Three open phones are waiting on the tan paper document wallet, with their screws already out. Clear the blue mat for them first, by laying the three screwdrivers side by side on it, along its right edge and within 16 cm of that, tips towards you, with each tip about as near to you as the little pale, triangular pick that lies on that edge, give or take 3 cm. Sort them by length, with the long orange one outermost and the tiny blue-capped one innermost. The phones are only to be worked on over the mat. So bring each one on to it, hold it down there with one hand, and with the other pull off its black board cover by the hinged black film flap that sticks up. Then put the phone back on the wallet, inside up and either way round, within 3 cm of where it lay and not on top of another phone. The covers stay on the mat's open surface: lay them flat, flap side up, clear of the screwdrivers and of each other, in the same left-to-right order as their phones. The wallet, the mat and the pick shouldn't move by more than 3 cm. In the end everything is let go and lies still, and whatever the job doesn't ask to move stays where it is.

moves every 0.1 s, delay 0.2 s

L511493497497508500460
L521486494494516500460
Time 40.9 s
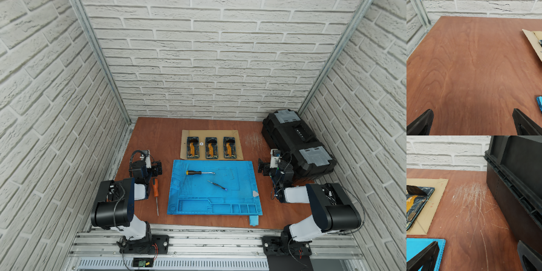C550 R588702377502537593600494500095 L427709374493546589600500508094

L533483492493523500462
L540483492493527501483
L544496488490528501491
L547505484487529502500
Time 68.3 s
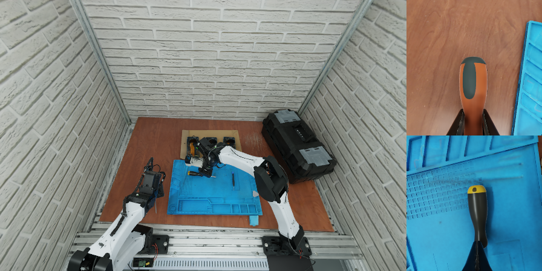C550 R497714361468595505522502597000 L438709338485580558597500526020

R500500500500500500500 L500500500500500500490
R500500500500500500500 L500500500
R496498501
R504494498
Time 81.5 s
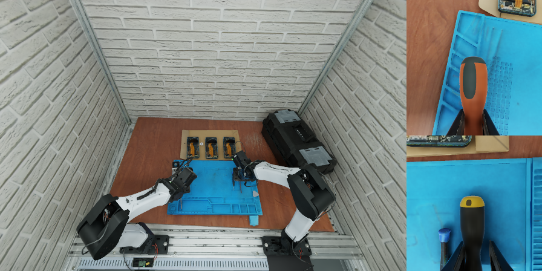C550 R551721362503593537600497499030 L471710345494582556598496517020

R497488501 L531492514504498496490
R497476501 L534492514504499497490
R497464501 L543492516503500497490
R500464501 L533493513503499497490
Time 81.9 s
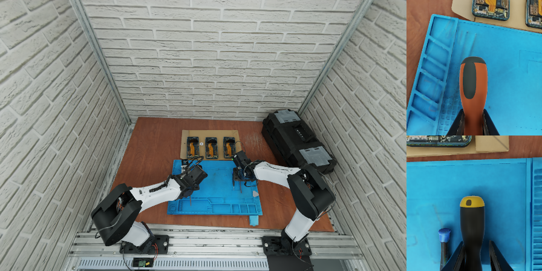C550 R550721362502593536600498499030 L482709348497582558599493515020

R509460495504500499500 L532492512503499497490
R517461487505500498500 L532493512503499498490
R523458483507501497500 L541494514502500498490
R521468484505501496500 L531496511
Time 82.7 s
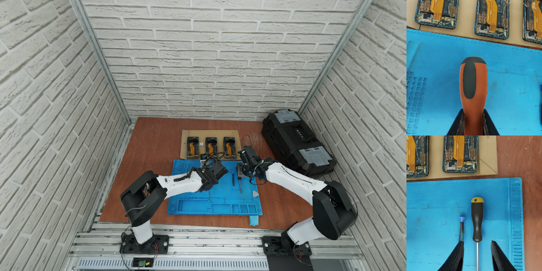C550 R552704358496589545600505500037 L506707355504580560598486511020

R533485486511501495500 L530498508501500499490
R535488485511501495500 L532498508501500500490
R543492476511501495500 L540498511501501499490
R535489483509501495500 L531498508
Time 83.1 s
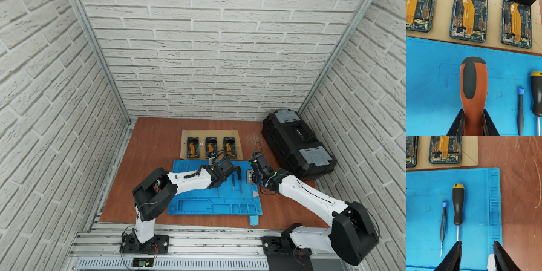C550 R562702351497586551600503500040 L517706359508579561598483509020

R532488484509500495500 L528499507500500500490
R534491481509500495500 L530499508500500500490
R541495473509500495500 L539499511500501499490
R531495478506500495500 L530501506
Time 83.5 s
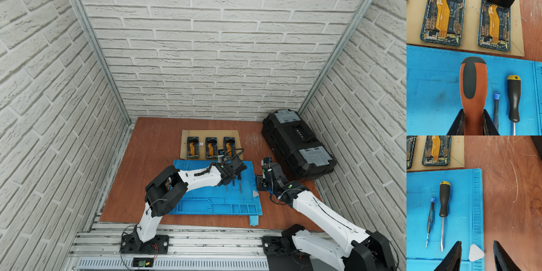C550 R571699345498580560600504499040 L529706362511578561598480507020

R526497479504498495500 L529501505500501500490
R525500478503498495500 L531501506499501500490
R530503473503499495500 L540500509500502499490
R522501478503498496500 L530502506
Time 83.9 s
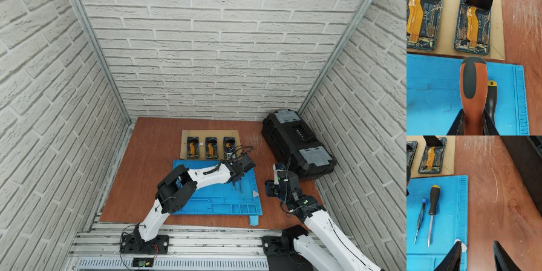C550 R581696340499573569600503498040 L540705365514577562597478505020

R510502485500496496500 L528509503498502501490
R502508490496495497500 L527514503498502501490
R500508492496497497500 L532516505
R502506493497499497500 L525517502498502500490
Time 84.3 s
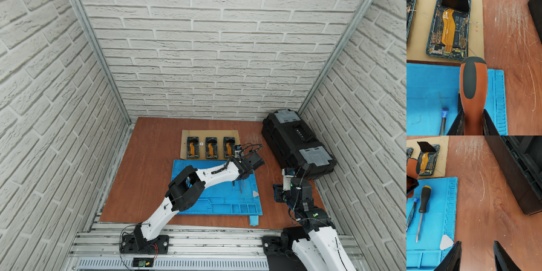C550 R587694335501568573600502497040 L551705369517576563597475503020

R503505494497500498500 L514520498
R504504494497500498500 L505520496
R503503495 L503519497
R502501497 L503521497
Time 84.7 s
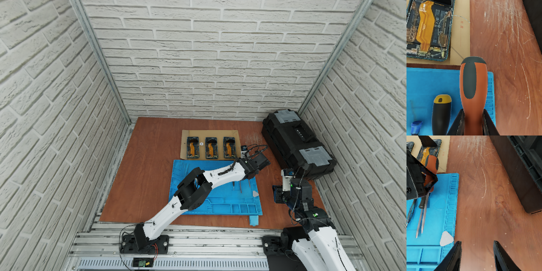C550 R587695334500570572600501499040 L559709371519576562597475502020

L503523497
L503523497
L503521497
R501498501 L503520497499501499490
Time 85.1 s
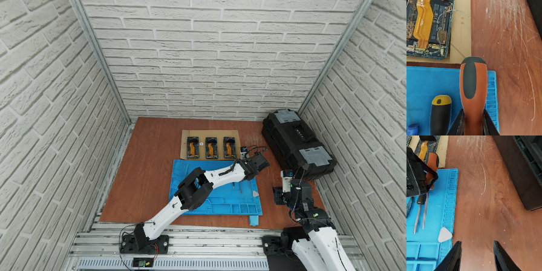C550 R588696333500571570600500500040 L559712371519576562597475502020

L504519497
L504516497
L505511498
L504509497
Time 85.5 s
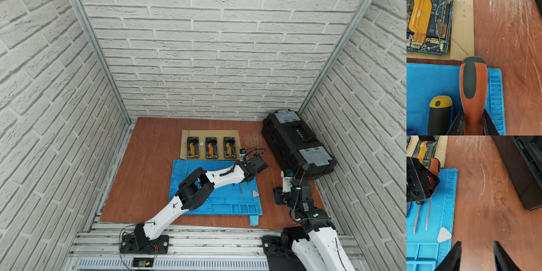C550 R588696333501571570600500499040 L558716371519576562597475502020

L503510497
L502510496
L502510496
L501510496
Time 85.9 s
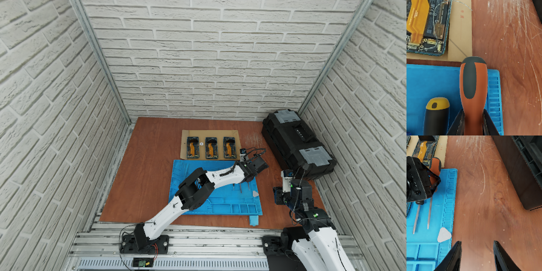C550 R588696333501571570600500499040 L559716371520575563596474502020

L501508497
L501505498
hold
L500498501
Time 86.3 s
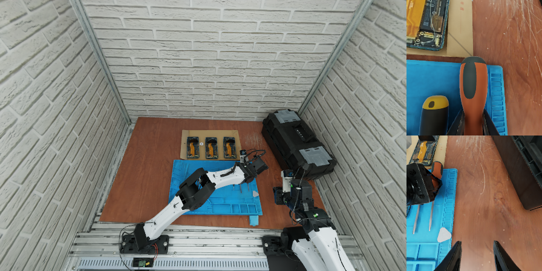C550 R588696333501571570600500499040 L559718370519576561597474501020

L500497501
L500497501
L500498501
L500498501
L500498501
L500498501
L500498501
L500498501
L501502500
L502506498
L502508499
L502510498
L501511498
L500510498
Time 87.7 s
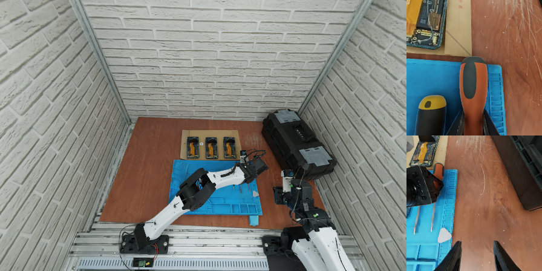C550 R588696333501571570600500499040 L560719370520576562596473501020

L499509498
L499508498
L499508498499500501514
L499508498499500501512
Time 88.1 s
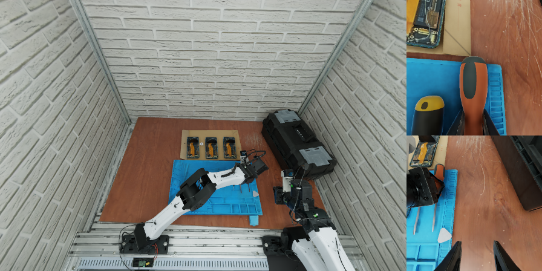C550 R588696333501571571600500499040 L560719370521576562596473501020

L499508498499500501511
L495509498499500503500
L495509498499500503500
L495509498499500503500
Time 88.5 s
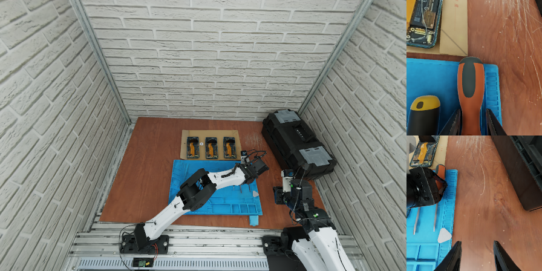C550 R588696333501571571600500499040 L561719370522575562596472501031

L495491498498500503500
L495474498498500503500
L492455505500500506500
L491438514504501506500
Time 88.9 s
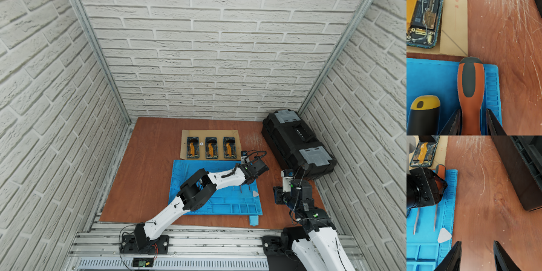C550 R588696333501571571600500499040 L561719370521575562596473501031

L486445527506501506540
L475464536507500509540
L468480542507499511540
L468485546508500511524
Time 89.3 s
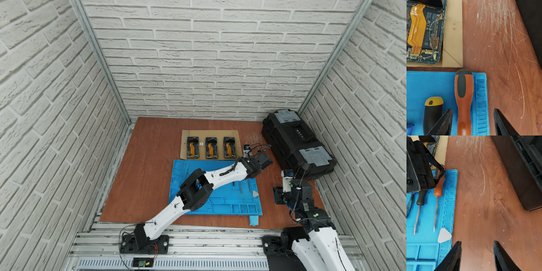C550 R588696333501571571600500499040 L562708372520575563597475499049

L472486545509501510515
L477484543509502509500
L480481544510502508500
L483479544511502506500
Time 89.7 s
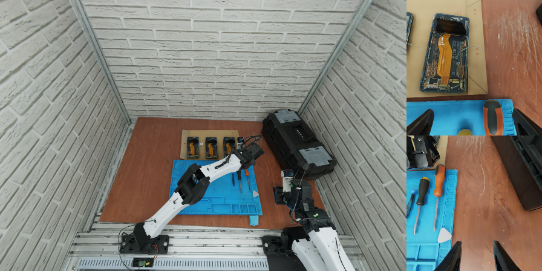C550 R588696333501571571600500499040 L550708385509575566599487500093

L484479540510502505500
L486480535510502504500
L492484528509502503500
L497487521509502502500
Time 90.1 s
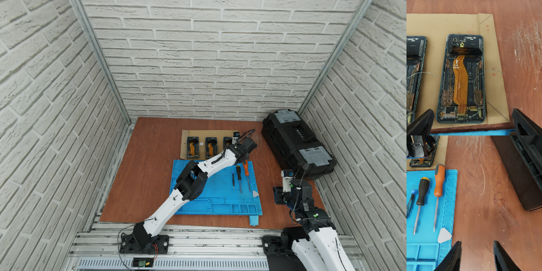C550 R588696333501571571600500499040 L544709396505573569600495498093

L499491516508501502500
L499493513507501501500
L498495512506500501500
L497495511506500501500
